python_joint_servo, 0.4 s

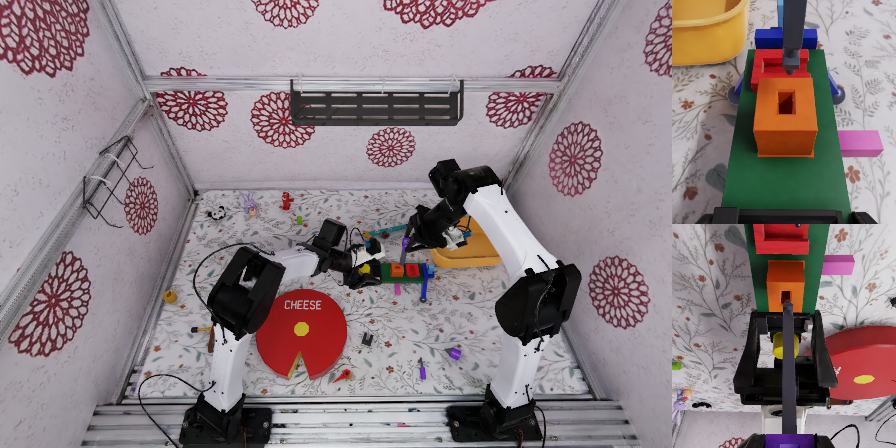R joints 14 112 115 -85 -28 107, 358 -128 217, 2 47 -88, -100 0 -2, 22. L joints -31 122 76 -2 48 39, 363 -58 76, 1 -87 -49, -100 0 -1, 60. Camera -129 61 885, 64 -1 -77, -1 -100 0
right.servo_j([0.245, 1.953, 2.009, -1.481, -0.482, 1.863])
right.gripper.move(0.022)
left.servo_j([-0.537, 2.123, 1.329, -0.036, 0.839, 0.680])
left.gripper.move(0.060)

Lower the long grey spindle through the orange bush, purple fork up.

right.servo_j([0.171, 1.966, 1.958, -1.464, -0.629, 1.753])
right.gripper.move(0.010)
left.gripper.move(0.048)
